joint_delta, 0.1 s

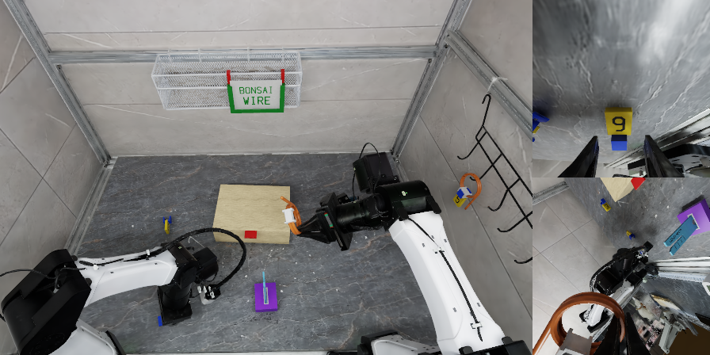R joints 10 70 79 -76 -52 60, 209 -133 320, 10 82 -56, -57 -42 -71, 7. L joints -46 90 46 -63 -8 22, 130 196 40, -12 30 -95, -93 -36 0, 45. Camera -129 -58 885, 65 0 -76, -1 -100 -1

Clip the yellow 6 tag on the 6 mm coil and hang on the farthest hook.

R500500500500500501493 L509503486527499510501
